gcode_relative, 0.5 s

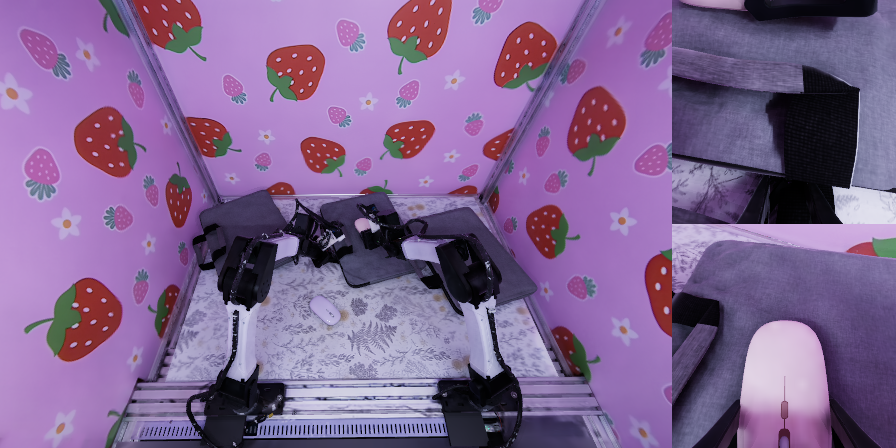R 525 -60 46, 70 34 -62, 43 -90 0, 58. L 441 76 19, 24 -63 -74, -90 -43 7, 24. Camera -123 63 879, 64 0 -77, -1 -100 -1

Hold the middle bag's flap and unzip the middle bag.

T1 G91 G1 X0.1 Y0.5 Z0.1 A-0.4 B0.3 C0.1 S51.9
T2 G91 G1 X20.1 Y6.8 Z0.4 A2.6 B1.6 C0.6 S24.4
